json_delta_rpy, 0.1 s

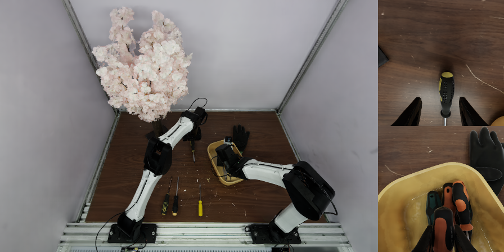R 354 -129 71, 71 -5 -70, -6 -100 0, 24. L 471 54 59, 24 3 -97, 10 -100 -1, 49. Camera -116 65 881, 64 0 -77, 0 -100 0

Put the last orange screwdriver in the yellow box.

{"right": {"position": {"x": 0.3, "y": 0.2, "z": -4.0}, "grip": 0.12}, "left": {"position": {"x": -1.6, "y": -1.3, "z": -6.1}, "grip": 0.54}}
